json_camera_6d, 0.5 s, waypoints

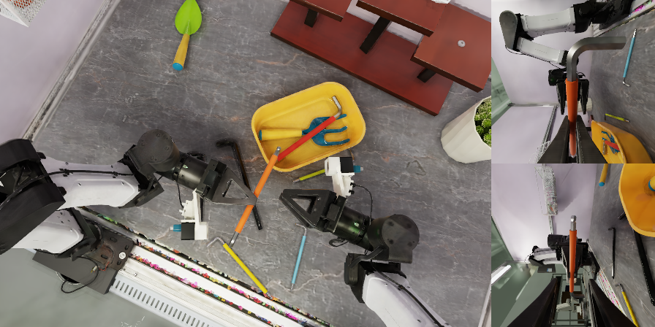R 79 63 589, -91 -40 9, 0 22 98, 44. L 6 65 587, 91 41 -7, -2 21 98, 11. Camera 752, 1 -20 -98
{"right": {"position": [0.079, 0.063, 0.589], "rotation": [0.413, -0.889, 0.197, 0.000, 0.216, 0.976], "gripper": 0.044}, "left": {"position": [0.006, 0.065, 0.587], "rotation": [-0.414, 0.887, -0.203, -0.024, 0.213, 0.977], "gripper": 0.011}}

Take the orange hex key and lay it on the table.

{"right": {"position": [0.033, 0.040, 0.593], "rotation": [0.446, -0.872, 0.201, -0.004, 0.223, 0.975], "gripper": 0.045}, "left": {"position": [0.006, 0.065, 0.585], "rotation": [-0.416, 0.888, -0.197, -0.016, 0.209, 0.978], "gripper": 0.000}}
